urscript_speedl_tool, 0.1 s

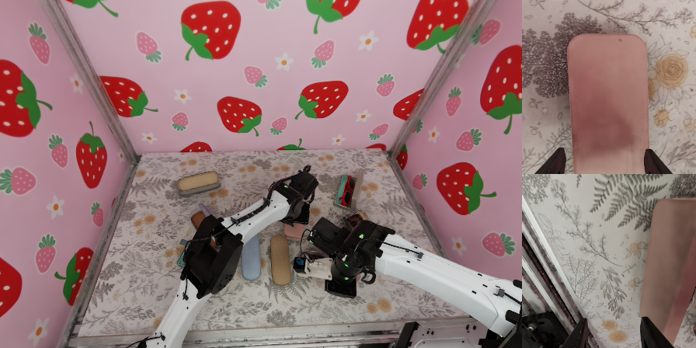R 207 693 211, 1 100 -1, 23 1 97, 41. L 126 748 454, 19 92 35, 97 -12 -21, 61. Camera 805, 1 76 65, 100 -2 0

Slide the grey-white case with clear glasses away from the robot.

speedl(in_tool([0.000, 0.000, 0.000, 0.00, 0.00, 0.00]), a=5) # right
rq_move(148) # right
speedl(in_tool([-0.007, 0.019, -0.007, 0.27, 0.07, 0.14]), a=5) # left
rq_move(22) # left
